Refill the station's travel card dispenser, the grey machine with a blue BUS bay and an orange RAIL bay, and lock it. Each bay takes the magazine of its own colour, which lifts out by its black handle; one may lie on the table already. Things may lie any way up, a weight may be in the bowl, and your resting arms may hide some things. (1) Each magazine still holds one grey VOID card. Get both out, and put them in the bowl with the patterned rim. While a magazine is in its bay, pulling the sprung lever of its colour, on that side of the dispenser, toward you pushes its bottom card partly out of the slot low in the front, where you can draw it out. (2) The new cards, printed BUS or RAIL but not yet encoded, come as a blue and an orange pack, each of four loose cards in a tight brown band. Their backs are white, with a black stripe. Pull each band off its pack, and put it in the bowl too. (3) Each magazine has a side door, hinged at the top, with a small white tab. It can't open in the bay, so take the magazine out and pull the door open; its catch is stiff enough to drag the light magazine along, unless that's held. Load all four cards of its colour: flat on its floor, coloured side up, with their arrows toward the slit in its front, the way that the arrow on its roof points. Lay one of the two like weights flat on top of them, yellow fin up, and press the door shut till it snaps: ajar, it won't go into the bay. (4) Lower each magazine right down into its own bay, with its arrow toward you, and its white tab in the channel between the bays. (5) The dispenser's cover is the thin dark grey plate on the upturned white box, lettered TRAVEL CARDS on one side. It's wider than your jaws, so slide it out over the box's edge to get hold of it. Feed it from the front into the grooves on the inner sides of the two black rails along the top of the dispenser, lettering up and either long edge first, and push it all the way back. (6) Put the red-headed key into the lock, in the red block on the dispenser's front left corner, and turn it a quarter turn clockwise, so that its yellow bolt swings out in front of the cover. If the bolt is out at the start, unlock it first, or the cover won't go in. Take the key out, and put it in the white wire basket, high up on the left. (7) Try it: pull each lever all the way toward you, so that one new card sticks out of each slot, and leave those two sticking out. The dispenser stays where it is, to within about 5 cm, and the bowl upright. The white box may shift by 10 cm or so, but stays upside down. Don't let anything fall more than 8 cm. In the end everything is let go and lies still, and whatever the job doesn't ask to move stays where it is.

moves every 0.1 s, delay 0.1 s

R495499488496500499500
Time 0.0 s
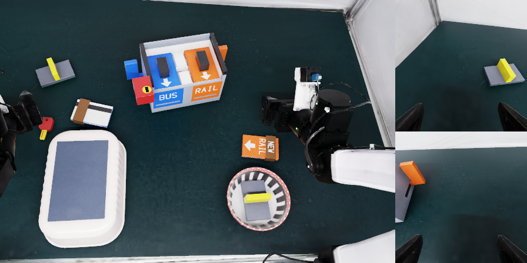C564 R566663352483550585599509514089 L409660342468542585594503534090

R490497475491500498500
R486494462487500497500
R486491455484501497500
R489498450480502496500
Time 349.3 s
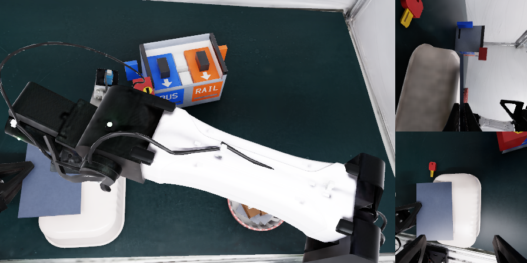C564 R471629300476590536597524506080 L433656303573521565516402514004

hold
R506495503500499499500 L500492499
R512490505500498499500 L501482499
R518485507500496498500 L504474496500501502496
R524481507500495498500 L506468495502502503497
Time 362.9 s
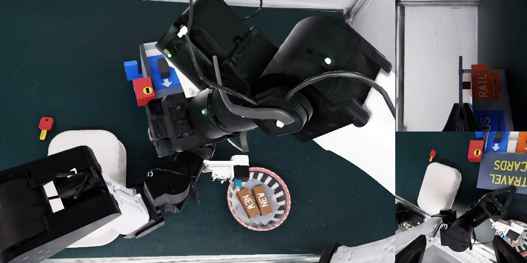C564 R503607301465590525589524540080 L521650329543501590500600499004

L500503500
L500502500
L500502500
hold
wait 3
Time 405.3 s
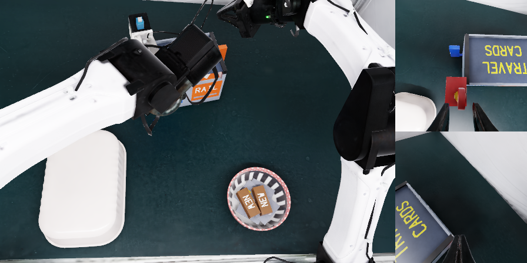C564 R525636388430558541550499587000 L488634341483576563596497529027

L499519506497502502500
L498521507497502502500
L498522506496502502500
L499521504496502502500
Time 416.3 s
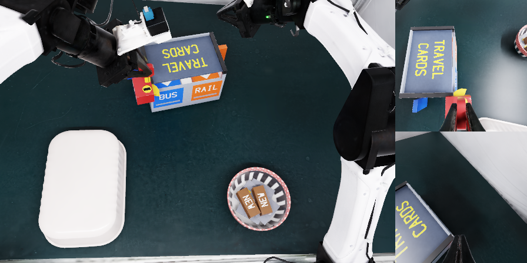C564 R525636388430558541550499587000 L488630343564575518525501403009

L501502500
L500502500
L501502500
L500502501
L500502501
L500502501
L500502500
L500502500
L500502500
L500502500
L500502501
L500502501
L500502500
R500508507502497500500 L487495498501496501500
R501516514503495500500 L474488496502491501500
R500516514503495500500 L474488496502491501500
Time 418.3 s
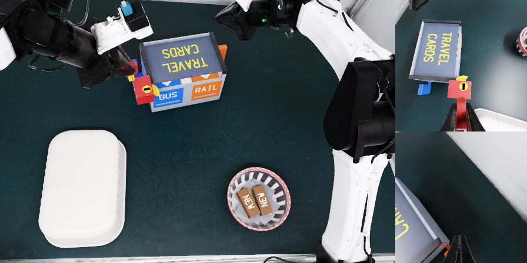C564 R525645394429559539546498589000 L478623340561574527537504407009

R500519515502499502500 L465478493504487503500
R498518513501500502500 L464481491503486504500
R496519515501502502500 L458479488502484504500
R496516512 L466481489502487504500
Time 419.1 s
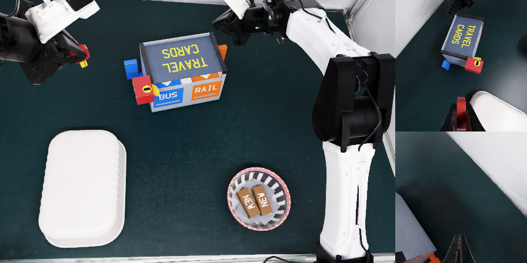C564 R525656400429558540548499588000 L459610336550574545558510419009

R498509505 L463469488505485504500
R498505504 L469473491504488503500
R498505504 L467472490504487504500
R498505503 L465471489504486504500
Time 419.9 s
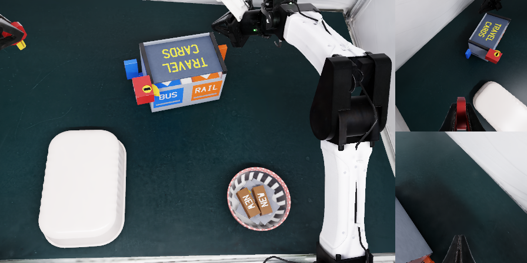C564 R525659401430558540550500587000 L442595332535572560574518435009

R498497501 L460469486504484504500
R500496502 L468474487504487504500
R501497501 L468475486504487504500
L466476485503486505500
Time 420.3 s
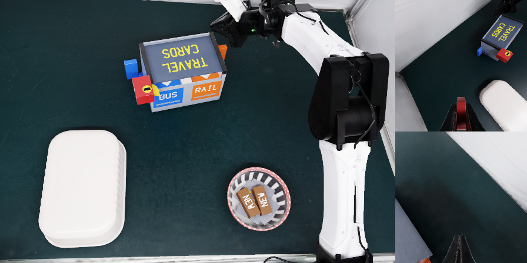C564 R524658401429558541550499587000 L431587329525571566582521447009

L459471484504484505500
L468477487504487505500
L468481487503487504500
L465483487502486505500
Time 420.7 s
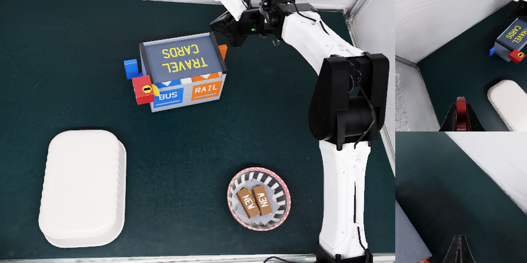C564 R524658401429558541550499587000 L423579327516568571587525457009

L463479487503485505500
L461478488503484505500
L460482488502484505500
L468489490501487504500
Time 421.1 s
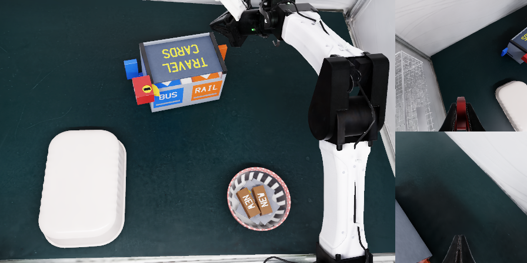C564 R524658401429558541550499587000 L412571323503565576591530472009

L467490489501487505500
L464489488502486505500
L462486488503485506500
L459487487504484507500
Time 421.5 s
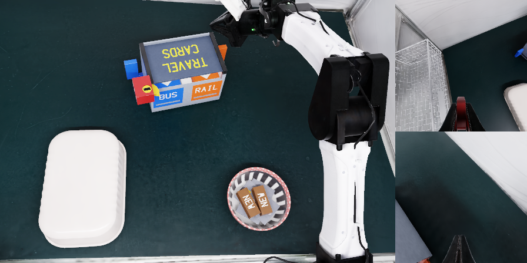C564 R524658401429558541550499587000 L402568320490563577594532486009

L458488487504484507500
L466491490504487506500
L464490490505486508500
L461490490507485509500
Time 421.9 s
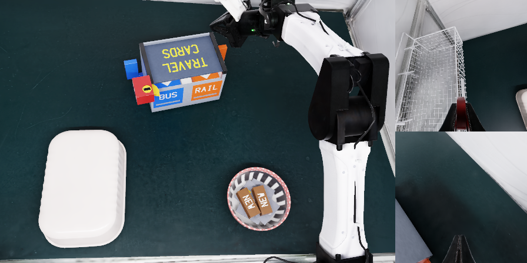C564 R525659401429558541550500587000 L392567317479561576594534499009

L467491490506488508500
L464492489507486509500
L462493489508485510500
L462495488507485510500
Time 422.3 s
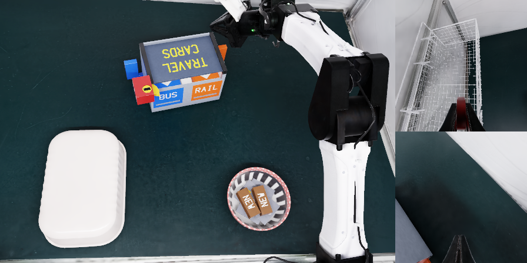C564 R525659401429558541550500587000 L381569314468559574593536512009

L467502492502488506500
L473509496496491503500
L479522499488494498500
L481532500483495494500
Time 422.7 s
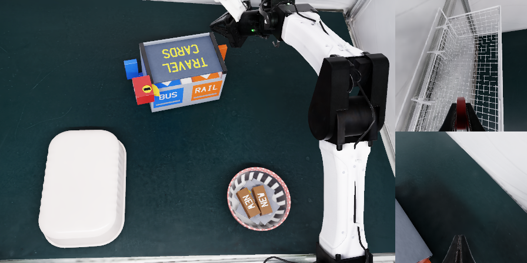C564 R525659401429558541550500587000 L374573312461561569591536519009

L487526497485497495500
L492523493486497496500
L495518490487498497500
L494516491487498498500
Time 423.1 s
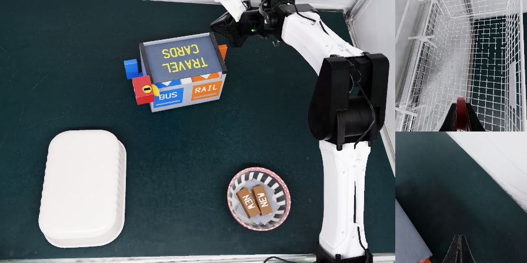C564 R525659401429558541550500587000 L371581313467573560594530515009

L493518493488499498500
L495514493490499499500
L496510493492499500500
L496507493493498501500
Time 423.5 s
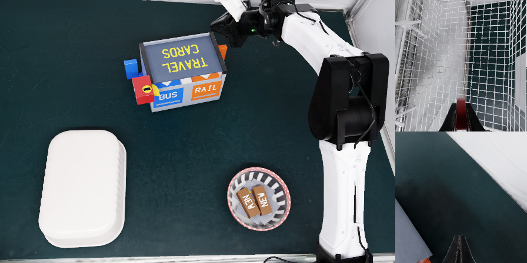C564 R525659401429558541550500587000 L370586313471580553596526512009

L496507494493499501500
L495509494492499500500
L494509495492499500500
L495509495493499500500
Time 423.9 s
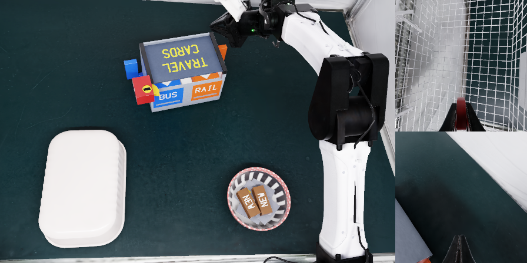C564 R525659401429558541550500587000 L369588313473583549596524512009

L497506494494499501500
L497503494496499502500
L497500494497499503500
L496500495497499503500
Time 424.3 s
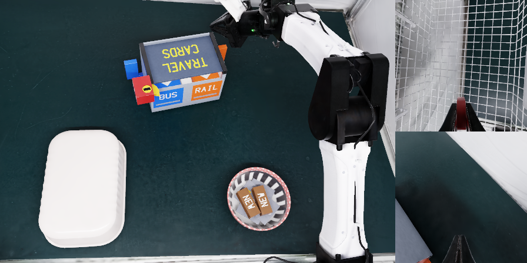C564 R525659401429558540550500587000 L369590313475585546597523511009

L497499495498499503500
L497499495498499503500
L497499496498500503514
L498499497499500502514
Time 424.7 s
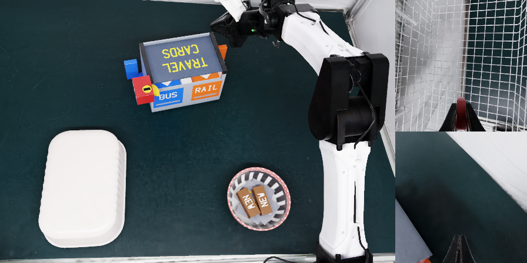C564 R525659401429558540550500587000 L369590312473585545596524511013

L499499498499500501510
hold
hold
hold
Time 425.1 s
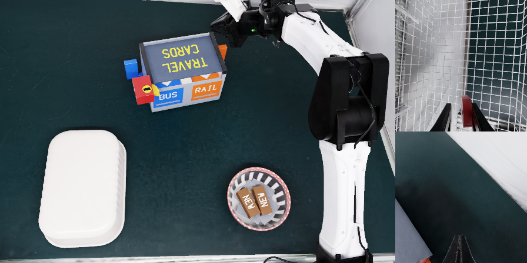C564 R525659401429558540550500587000 L368590312472585544596526511022

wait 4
L502489500506500503500
L504477499513500507500
L507465499519500511500
L510453498525500514500
L509446500528500516500
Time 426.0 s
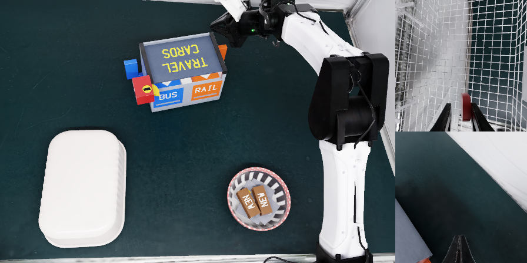C564 R525659401429558540550500587000 L371584310466578552594532513022

L507446503528500515500
L511455510525503512500
L516464516521505508500
L527481524514510502500
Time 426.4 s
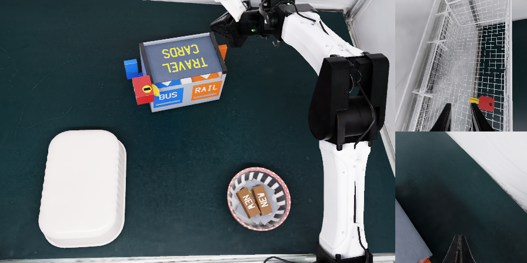C564 R525659401429558540550500587000 L374572310457560568589541520022

L536493529509513497500
L539503530505514494500
L539508527503514493500
L537510525502513493495
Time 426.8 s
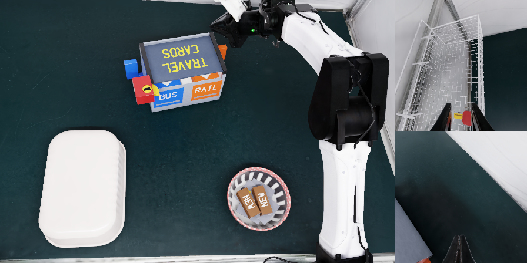C564 R525659401429558540550500587000 L386573319471559575592537507022

L536511525502512493495
L537514526502513492490
L538516528502513492491
L537518528502513492493
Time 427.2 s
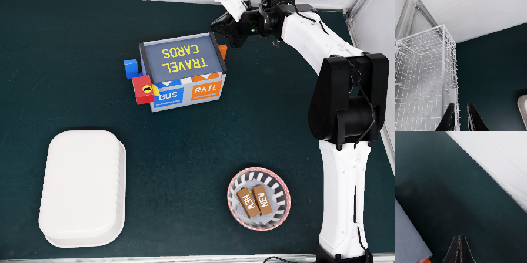C564 R525659401429558540550500587000 L398579326486562577595531492010

L537517528502513492495
L535517528502512492495
L534517529503512492500
L538522531502513492500
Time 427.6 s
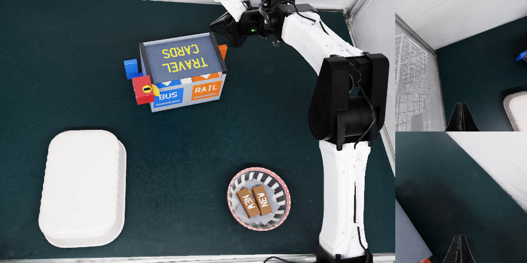C564 R525659401429558540550500587000 L411587334503565576594524476000

L542526533502514492500
L547530536503516491500
L549533537503517491500
L548534537504517491500
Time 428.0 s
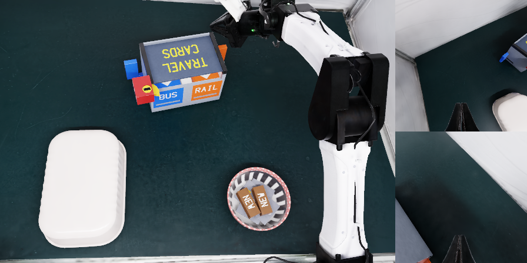C564 R525659401429558540549500587000 L423598342518567572591517462000

L547533538504517491500
L542528533505515492500
L537522529505513493500
L538523528505513493500
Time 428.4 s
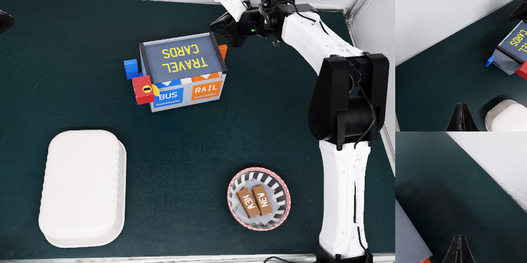C564 R525659401429558540549500587000 L435611351533567567585510448000

L540527529505514493500
L542534530504515493500
L541537528503515493500
L538532526504514494500
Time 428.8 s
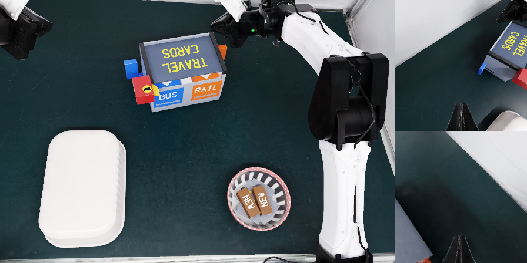C564 R525659401429558540549500587000 L446623359544565561578505438000

L535527523505513494500
L533525521505513495500
L532526519505513495500
L533529520504513495500
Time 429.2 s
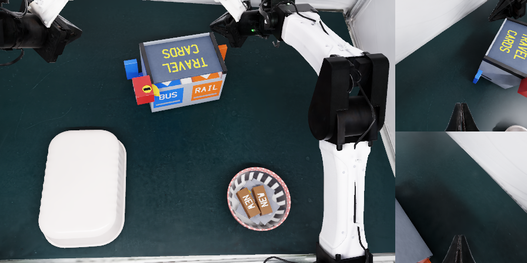C564 R525659401429558540549500587000 L454634366553564556571502430000

L534529521504513495500
L535527522504513495500
L534523522505513495500
L534523523506513494500
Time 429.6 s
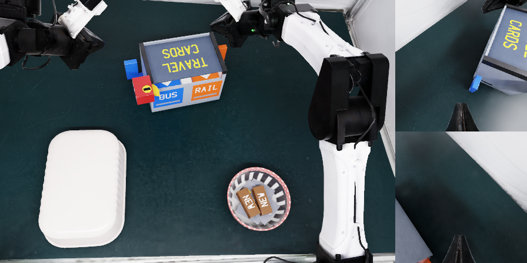C564 R525659401429558540549500587000 L464649373561563548562498422000

L535526523506514494500
L531523520505512495500
L527518515504511495500
L518505508505508496500
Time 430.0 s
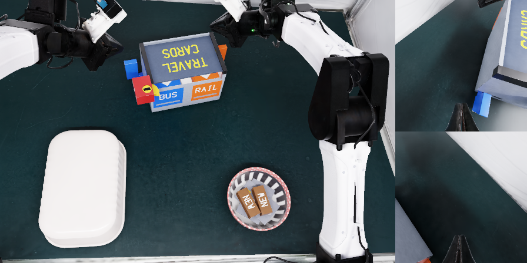C564 R525659401429558540549500587000 L471659378566562542556497417000

L513495505505506496500
L509491503505504497500
L508492502504503497500
L507494502503503497500
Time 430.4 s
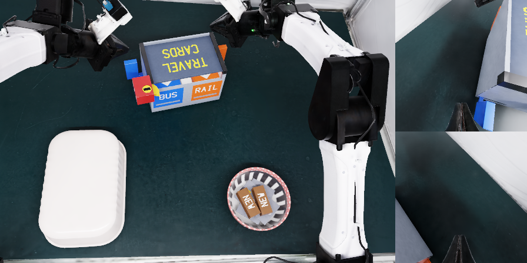C564 R525659401429558540549500587000 L472659379568560542554498416000

L507494501503503497500
L506496501502503498500
L505497501502502499500
L502499500
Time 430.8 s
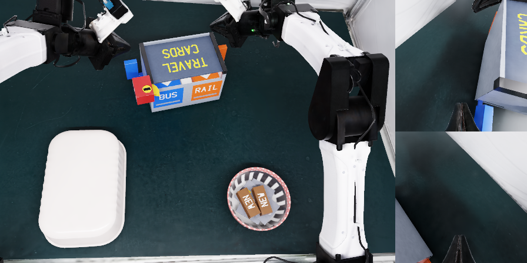C564 R525659401429558540549500587000 L474657380570557542551499414000

L500502500
L499503499
L499504499
L499504499
L499503499
L499503499
L499502499
L499503499
L499502499
L499502499
L499502499
L499502499
L499502499
L499502499
L499502500
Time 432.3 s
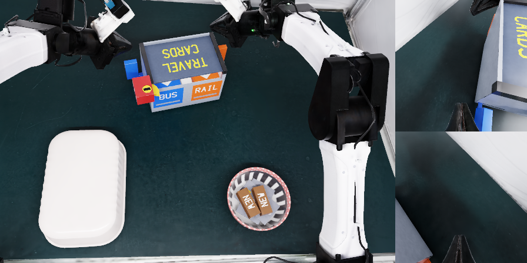C564 R525659401429558540549500587000 L474657379571557542551500414000

hold
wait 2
R500509500 L499512499
R500518499 L500523499
R500524499 L502527492
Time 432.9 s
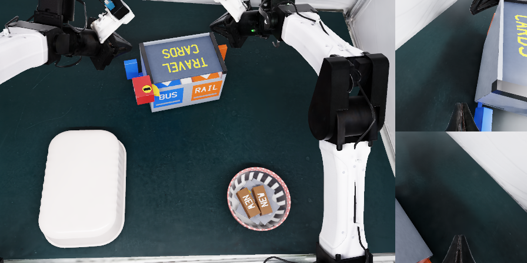C564 R525660400429559540549500587000 L474660379571557541551499414000

R500525501 L504524487
R500516504 L507510480
R500511505 L511496478504500499500
R499510504 L513486481503501498500
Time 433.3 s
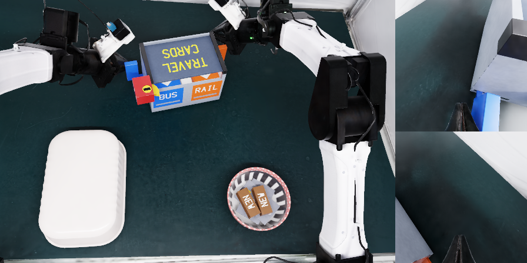C564 R525664400429558540549500587000 L472672373568561541553497415000

R499511503 L518476481504502497500
R500512502 L522473481504504496500
R500512502 L523473477504505495500
R500512501 L525474478503506495500
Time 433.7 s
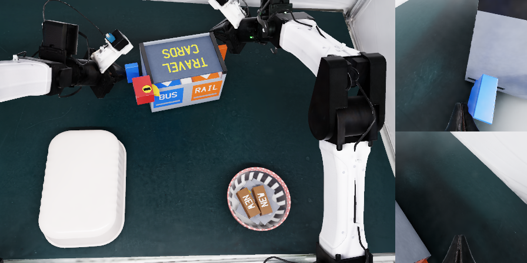C564 R525663400429558541549499587000 L471672369565562545557500418000

R500512500 L526475478502507494500
R500513499 L526475479502507494500
R500513499 L526475478502508494500
R500510499 L526475478502508494500
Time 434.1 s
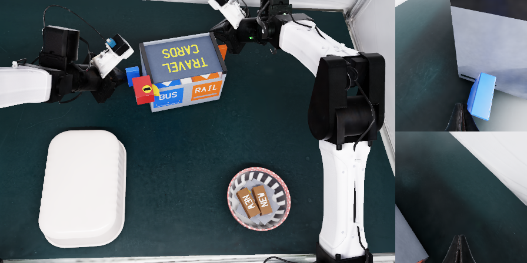C564 R525665400429557541549499587000 L472672366564562546558501418000

R500505499 L527475478502508494500
L527476479501508494500
R500497500 L526476482501509493500
R500497500 L526476484501509493500
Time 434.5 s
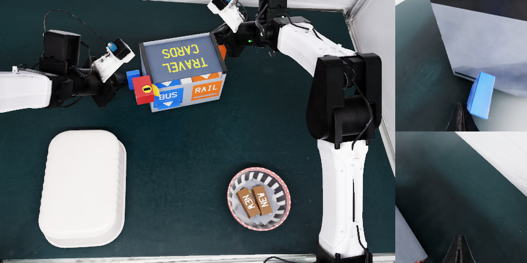C564 R525667400429558540549500587000 L472672364563562546558502419000

R500497500 L526476484501509493500
R500497500 L526476484501509493500
R500497500 L526476484501509493500
R500497500 L525477486501509493500
R500497500 L524478488501509493500
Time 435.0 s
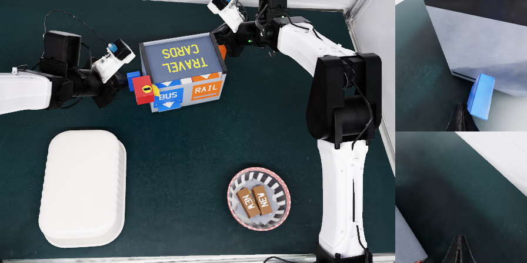C564 R525667400429558540549500587000 L472672364563562546558501419000

R500498500 L524478488501509493500
R500497500 L524478488501509493500
R500498500 L524478488501509493500
R500498500 L524478488501509493500
R500498500 L524478488501509493500
R500498500 L524478488501509493500
R500498500 L524478488501509493500
R501498500 L524478488502509493500
R500498500 L524478488502509493500
L524478488502509493500
R500498500 L524478488502509493500
R501498500 L524478488502509493500
L524478488502509493500
L524478488502509493500
R500498500 L523478488502509493500
R499498500 L523478488502509493500
R500498500 L524478488502509493500
R500498500 L524478488502509493500
R500498501 L524478486502509493500
R500498500 L525478483502509493500
R500498500 L525478481502509493500
R500498501 L525479483502509494500
R500498500 L524479486502509493500
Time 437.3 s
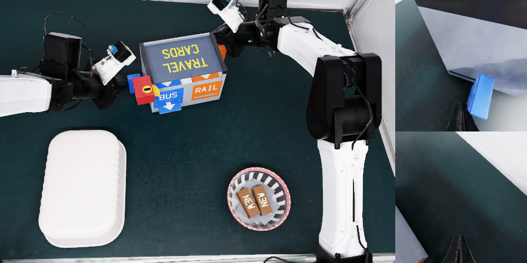C564 R525667400429558540549500587000 L473671362563562546558501419000

R500498500 L523480488502509493500
R500498501 L523480488501509493500
R500498500 L524480488501509493500
R500498500 L524480488501509493500
R500498500 L523480488501509493500
L523480488502509493500
L524480488502509493500
L524480488502509493500
L524480488501509494500
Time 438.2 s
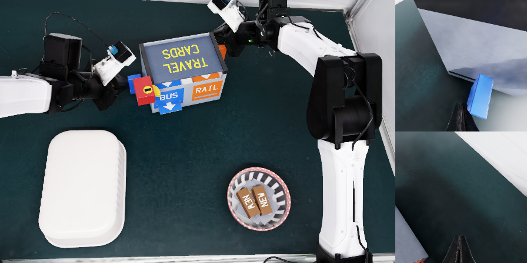C564 R525666400429558540549500587000 L473671362563562546559501419000

L523480488501509494500
L523480488502509494500
R503501491 L520480499502509494500
R506502482 L516479510502509494500
R507500475 L513479522502509494500
R507498474 L509483531502509494500
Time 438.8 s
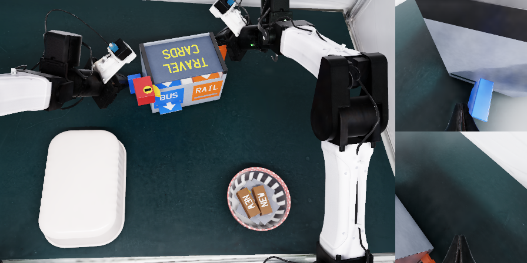C564 R528667395431559541551501586000 L474668365564561546558502418000

R502498473 L504491532500508494500
R498500473502498502500 L496501528498505497500
R496503478500497502500 L493506519496503498500
R494506478498497502500 L493499512496502499500
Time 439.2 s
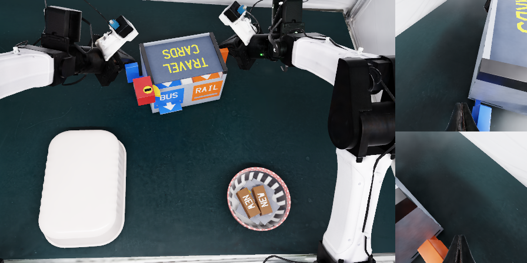C564 R532664389432557546553496585000 L475665376569557545553502415000

R493509479496496502500 L493493507497502499500
R493511478495496502500 L492489508
R493511478494496502500 L492488509
R491512480494496502500 L492491508
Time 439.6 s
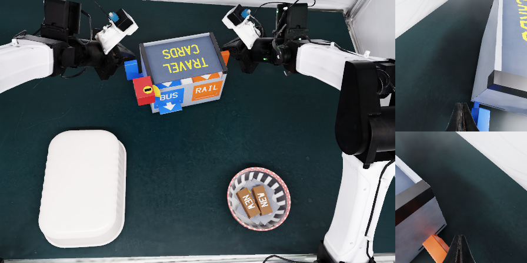C564 R533663387432556547554494584000 L476662377571557541551499414000

R491513482493496502500 L490492507
R490514484493496502500 L489492507
R489515484493495502500 L488491508
R490515484492495502500 L489487509
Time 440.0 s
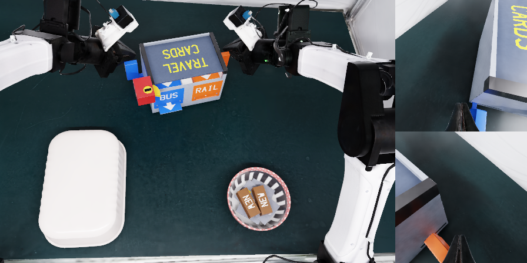C564 R533663387432556548554493584000 L476661376571558540550498413000

R490515484492495502500 L489485510
R490514485492496502500 L489487509
R490513486493496502500 L489488509
R490513486493496502500 L489489509
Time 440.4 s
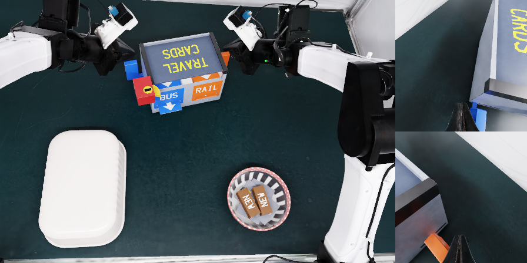C564 R533663387432556548553493584000 L476660377571558539550497413000

R490513486493496502500 L489489509
R490513486493496502500 L490488509503498500500
R490513486493496502500 L491490508
R490513486493496502500 L495493505
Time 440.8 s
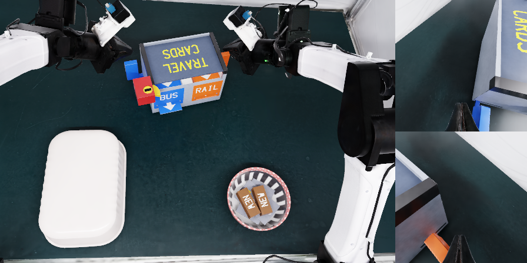C564 R533663387432556548553493584000 L473658379571558541551498414000

R490513486493496502500 L499495502
R490513486493496502500 L501496501
R490513486493496502500 L501497500
R490513486493496502500 L501497500
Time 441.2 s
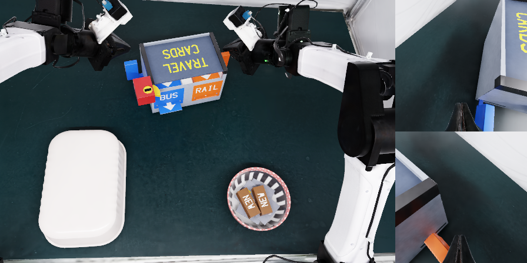C564 R533663387432556548553493584000 L473658379571557542552499414000

R490513486493496502500 L501497500
R490513486493496502500 L501498500
R490513486493496502500 L500498500
R490513486493496502500 L500498500
R490513486493496502500 L500498500
R490513486493496502500 L500498500
R490513486493496502500 L500498500
R490513486493496502500
R491513486493496502500
R490513486493496502500
R490513486493496502500
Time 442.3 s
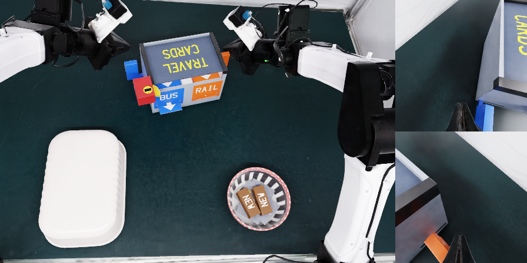C564 R533663386432556548553493584000 L473657379571557542552499414000

R490513486493496502500
R491513483493496502500
R492513480493496502500
R492513479493496502500
R492513481493496502500
R491513484493496502500
R490513485493496502500
